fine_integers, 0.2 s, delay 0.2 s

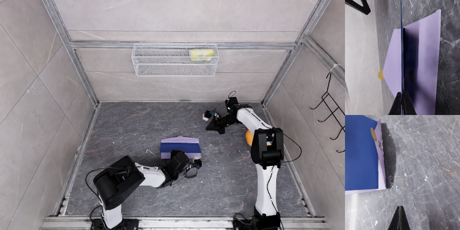R 473 -141 79, 8 69 -72, 99 -13 -2, 0. L 334 16 60, 83 -25 -50, -51 1 -86, 2. Camera -112 65 905, 64 0 -77, 0 -100 1
47276,-14076,7943,-19005,-16540,-7539,0,33368,1604,5998,-15182,17698,-11323,180

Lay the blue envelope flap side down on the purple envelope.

47375,-14078,8143,-19008,-16507,-7534,0,33791,736,5934,-15250,17621,-11259,0
